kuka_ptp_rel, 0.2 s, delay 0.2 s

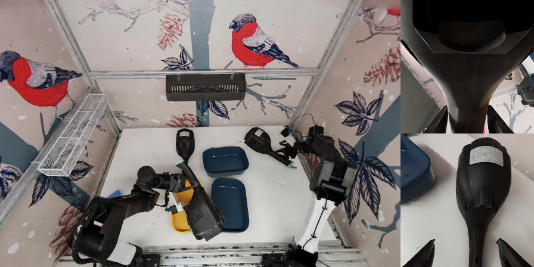R joints -23 129 107 -50 -47 -67, 504 -387 112, 47 59 -66, 78 -62 1, 72. L joints -17 87 29 71 79 107, 234 60 244, -11 -99 5, 49 -9 -87, 44. Camera -93 43 896, 67 0 -74, -1 -100 0

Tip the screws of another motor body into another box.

R: GRIP(72.6)
L: PTP_REL {A1 0.19, A2 1.78, A3 -1.13, A4 0.04, A5 -1.51, A6 -5.00}
L: GRIP(0.0)
